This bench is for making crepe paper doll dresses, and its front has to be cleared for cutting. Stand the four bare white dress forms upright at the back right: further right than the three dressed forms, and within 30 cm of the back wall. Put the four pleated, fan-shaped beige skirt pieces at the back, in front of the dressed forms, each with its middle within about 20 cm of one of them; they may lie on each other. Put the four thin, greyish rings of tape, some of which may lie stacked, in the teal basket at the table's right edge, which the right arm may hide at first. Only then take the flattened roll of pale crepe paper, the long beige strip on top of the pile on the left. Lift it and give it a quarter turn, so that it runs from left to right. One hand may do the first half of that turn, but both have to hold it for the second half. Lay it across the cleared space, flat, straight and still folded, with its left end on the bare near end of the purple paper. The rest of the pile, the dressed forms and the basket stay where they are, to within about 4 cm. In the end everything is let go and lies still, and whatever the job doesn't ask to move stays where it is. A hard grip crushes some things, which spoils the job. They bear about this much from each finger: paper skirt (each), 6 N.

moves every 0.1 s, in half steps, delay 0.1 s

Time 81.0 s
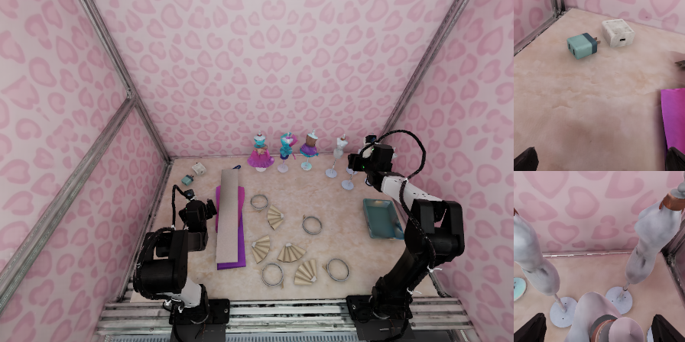C550 R609675414505546589600500494078 L430703372473547584593492535094

hold
hold
hold
hold
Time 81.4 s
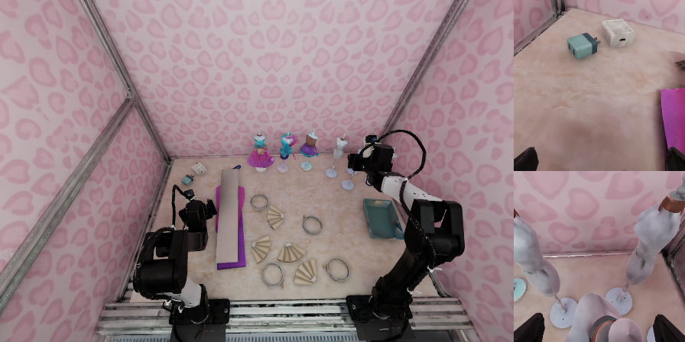C550 R609674414505545589600500494080 L430703372473547584593492535094

R498504499
R498506499
R498506499
R498506499
R498506499
R498504499
hold
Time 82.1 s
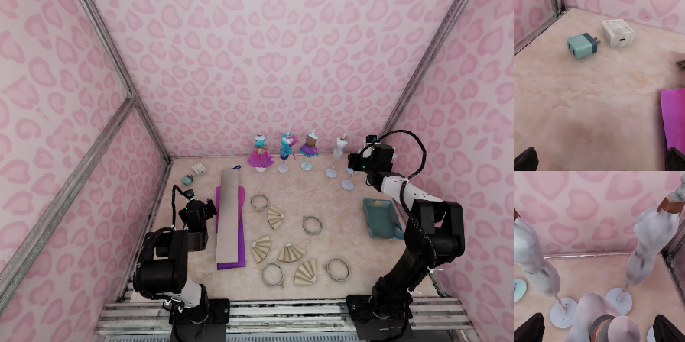C550 R609675414505545589600500494080 L430703372473547584593492535094

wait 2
R500496487
R498490474
R496478448
R495464432
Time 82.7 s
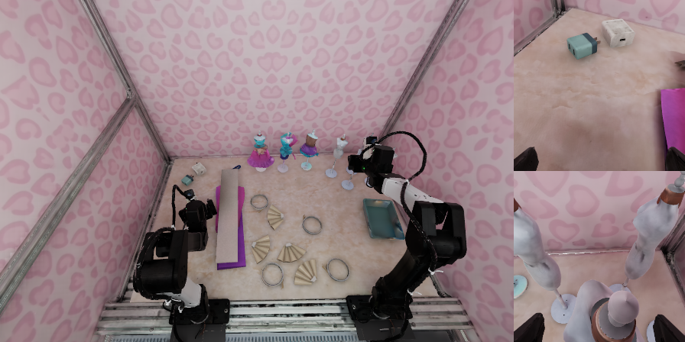C550 R609674411505545589600500494080 L430703372473547584593492535094

R496464430
R489474426495502502500
R485492422487502502500
R487508427483504502500
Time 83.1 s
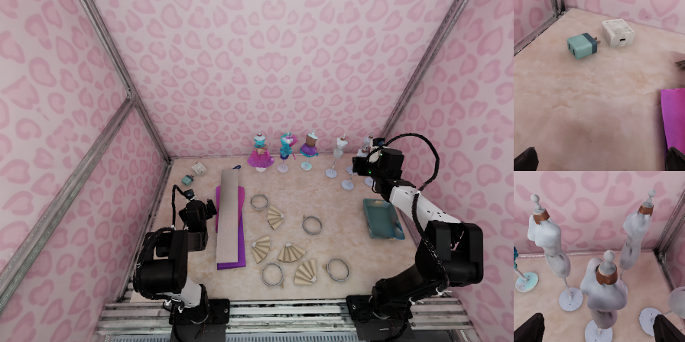C550 R608665399505542590600501494080 L430703372473547584593492535094

R472532433472508506460
R458554439464510508460
R459566449462510507477
R461574445458514507500
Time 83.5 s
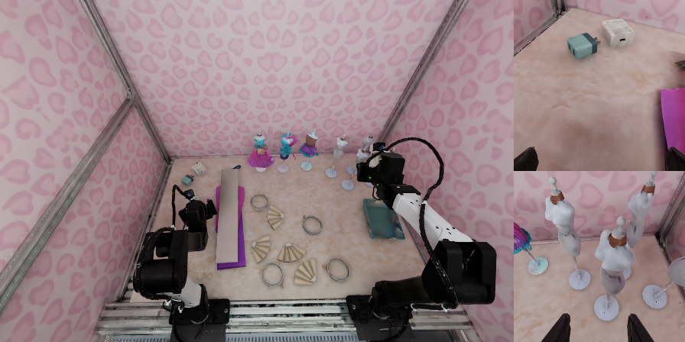C550 R602667390505551586600504492040 L430703372473547584593492535094

R464574440457518509500
R468560445462518507500
R465556443462518507500
R466552441460520506500
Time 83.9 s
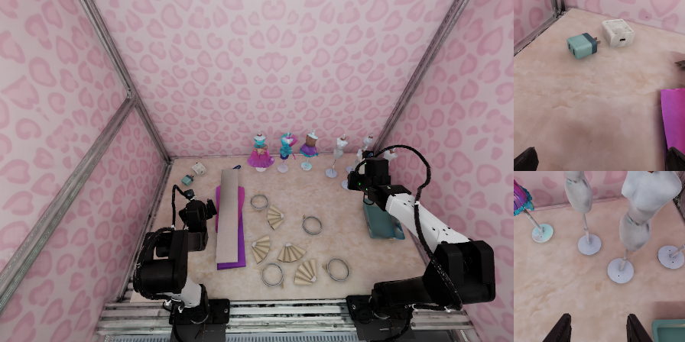C550 R595677383507566575599506485039 L430703372473547584593492535094

R468542449465518506500
R466544448465520506500
R466554445460520506500
R468556449461518504500
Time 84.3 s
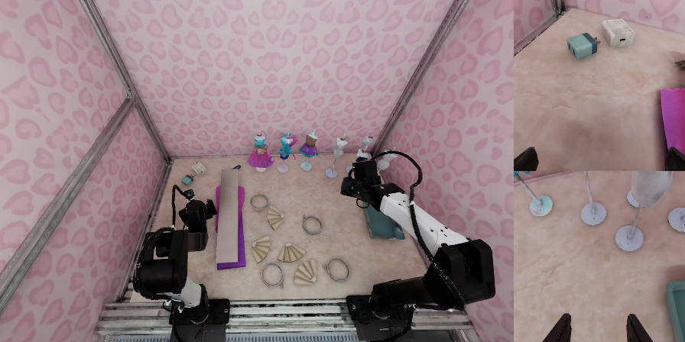C550 R587682374508578563597509477039 L430703372473547584593492535094

R466560445459518505500
R466560441457520504500
R468552449462518503500
R465554443460518503500
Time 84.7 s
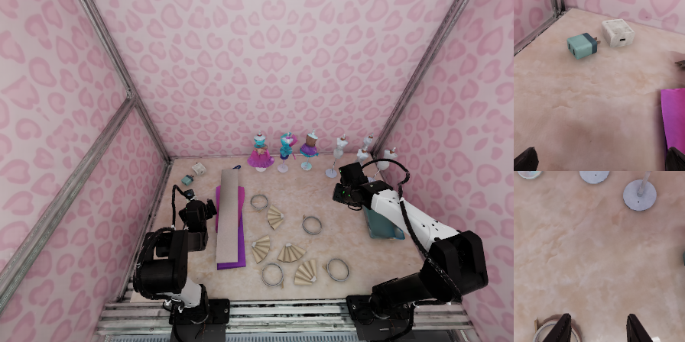C550 R580689368507586550595509470039 L430703372473547584593492535094

R462558439457518504500
R467550444461516502500
R461554441459514505500
R460552438459516505500
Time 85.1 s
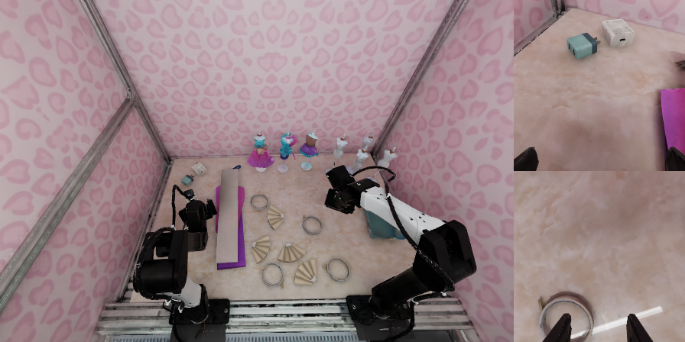C550 R574695361507593536592507462039 L430703372473547584593492535094

R461550441459514505500
R464546445461512504500
R473538449465510502500
R477532454470510502500
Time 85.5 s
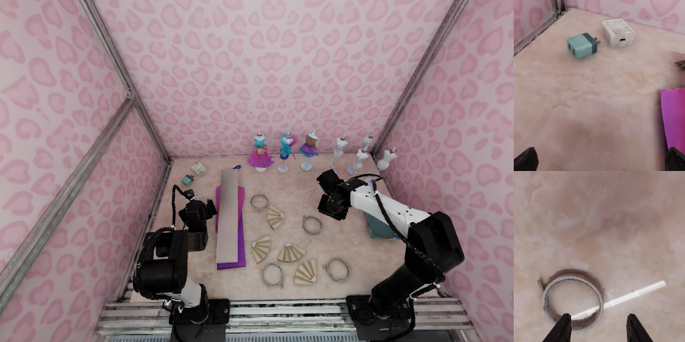C550 R568701355504597523590506456039 L430703372473547584593492535094

R481528458472508501500
R484526462476506499500
R488524467477504497500
R489522469479502498500
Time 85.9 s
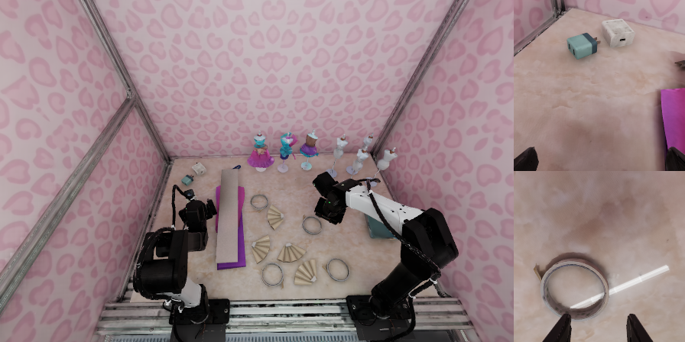C550 R565703352502599517588506452039 L430703372473547584593492535094

R491520470479502498500
R491520470479502498500
R491518470480500496500
R496516473480500494500
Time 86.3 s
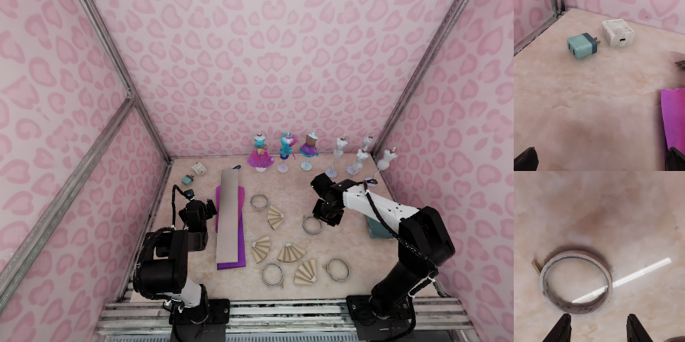C550 R563705350501599513587506450039 L430703372473547584593492535094

R499514477483500493500
R502510479486498492500
R504510480486498492500
R504510480486498492500
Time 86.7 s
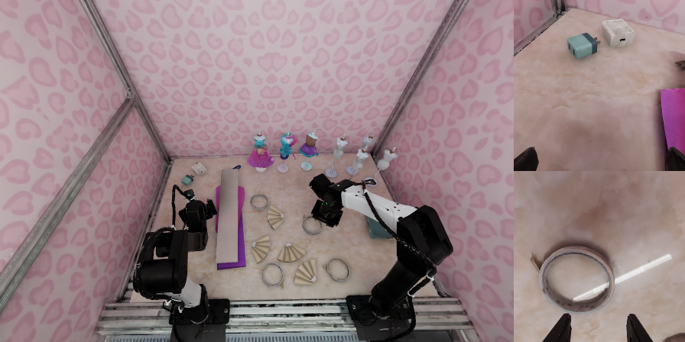C550 R562705349501599511586505450039 L430703372473547584593492535094

R504510480486498492500
R505510482488498493500
R505506487491498495500
R505502491
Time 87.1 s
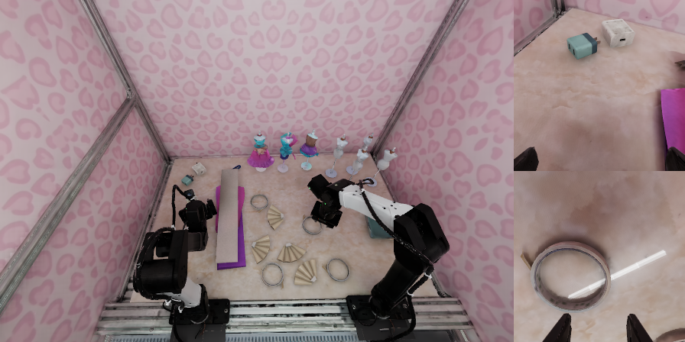C550 R563707347503600506587501450039 L430703372473547584593492535094

hold
hold
hold
hold
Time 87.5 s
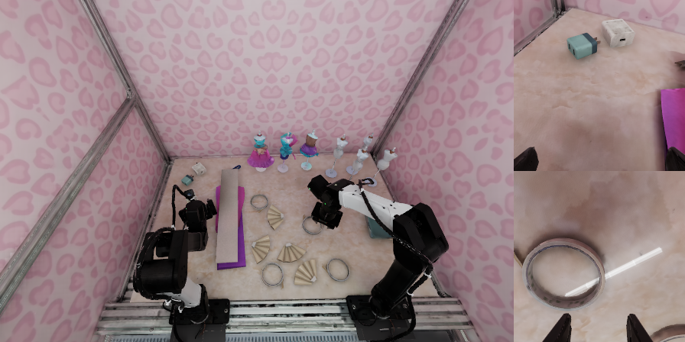C550 R563707347504600506587500450039 L430703372473547584593492535094

hold
R498520504
R500536504
R500548504
R502552501
R503546504
R502536505
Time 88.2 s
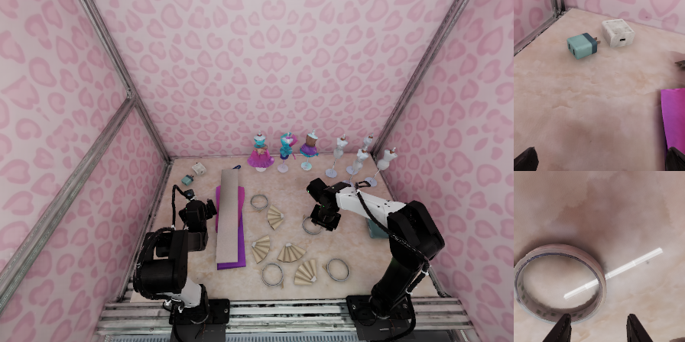C550 R563713347504600505587499450039 L430703372473547584593492535094

R503532504
R504530502
R506530501
R506530501
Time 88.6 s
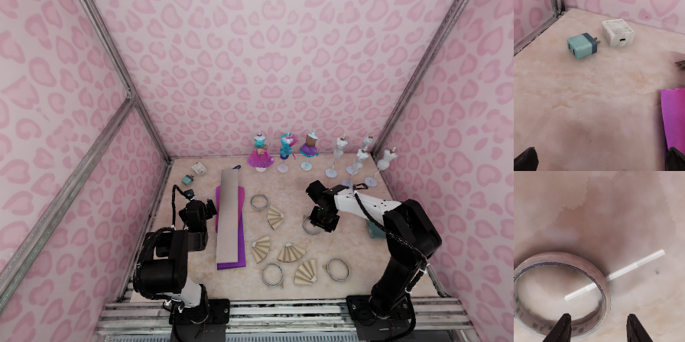C550 R563716347503600506587500450039 L430703372473547584593492535094

R506526501
R504520500
R505516498
R508514498
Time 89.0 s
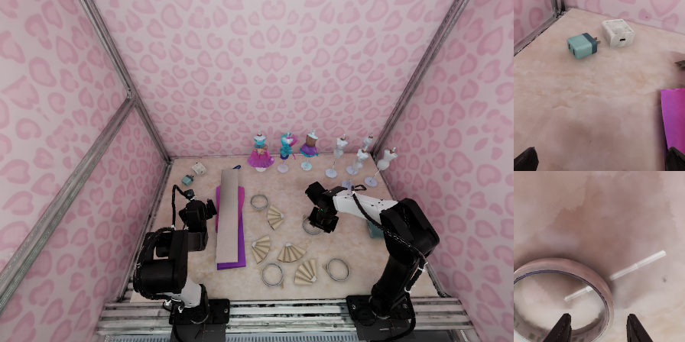C550 R562718348503600506587500451039 L430703372473547584593492535094

R509514496
R509512496
R507512495
R506510497
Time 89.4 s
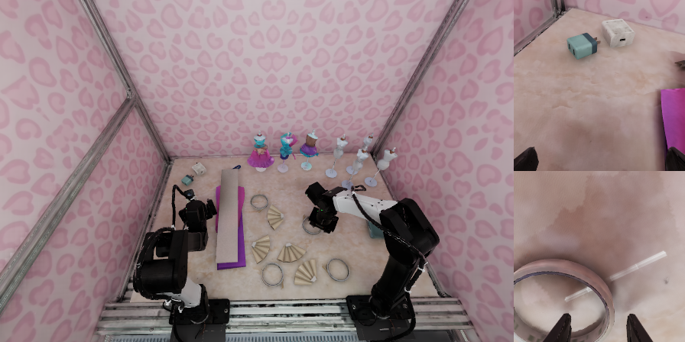C550 R563718347503600506587500451039 L430703372473547584593492535094

R504506497
hold
hold
hold
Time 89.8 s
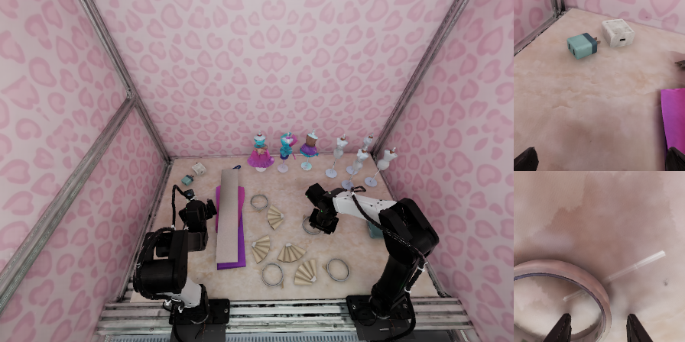C550 R563719347503600506587500451039 L430703372473547584593492535094

hold
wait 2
R500500500500500500461
R500500500500500500461
R500500500500500500484
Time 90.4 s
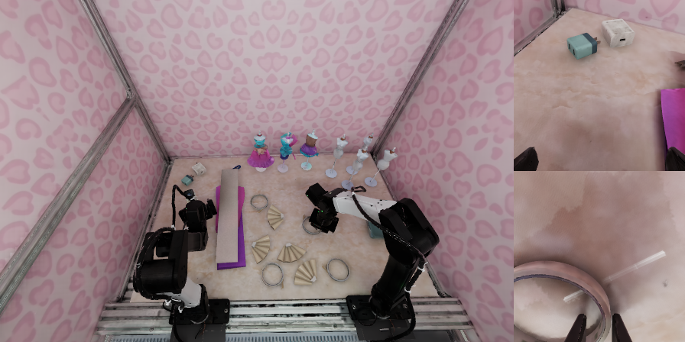C550 R563719347503600506587500451006 L430703372473547584593492535094

R502500501500500500495
R502500501500500500495
R500500500500500500495
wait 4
R500484500
R500468500
R500428500
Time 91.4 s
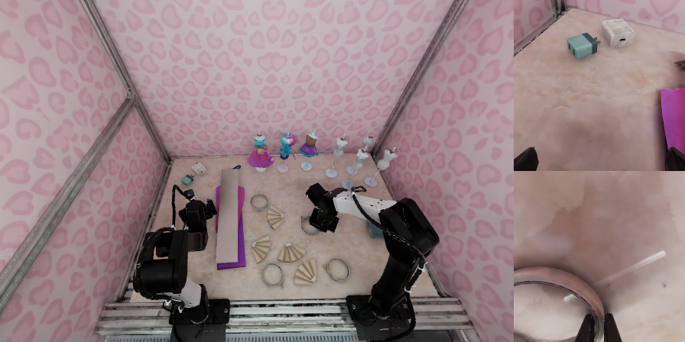C550 R563719347504600504587499451006 L430703372473547584593492535094

R501388503
R523386508504514502495
R548404503504524502495
R580444495498538499495
